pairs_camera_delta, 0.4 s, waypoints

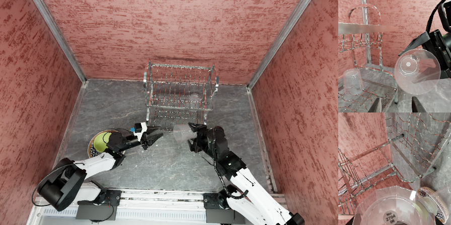R 95 88 828, -54 -42 73, -7 88 46, 71. L -46 87 812, 94 -33 7, 32 80 -51, 33. Camera 991, 3 -51 -86

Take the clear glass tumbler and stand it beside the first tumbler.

R: position x=+0 y=+0 z=+0 rotation rx=+0.1 ry=+0.0 rz=+0.0 grip=-41 | L: position x=+76 y=-23 z=+7 rotation rx=-0.2 ry=+1.3 rz=+2.9 grip=+1
